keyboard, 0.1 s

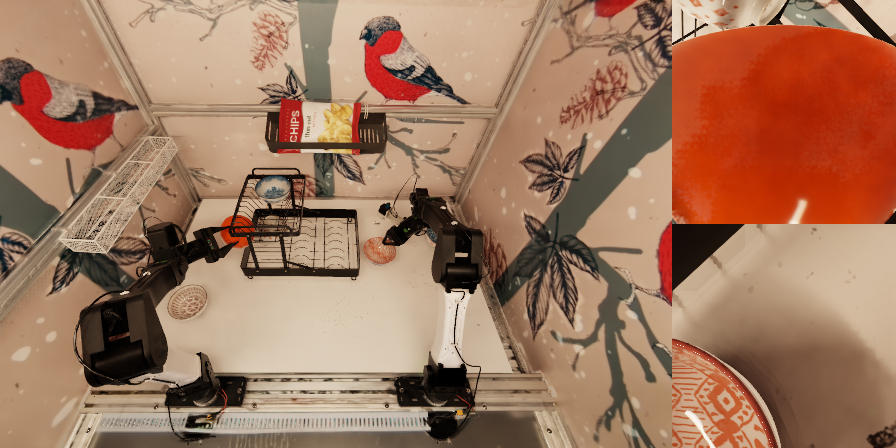R 200 801 615, -49 86 16, 62 21 76, 39. L -318 667 524, 65 27 71, -36 -71 61, 48. Camera 861, 1 76 65, 100 -1 0

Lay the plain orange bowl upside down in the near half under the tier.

L> d2 f1 w10 k3 l2 x43
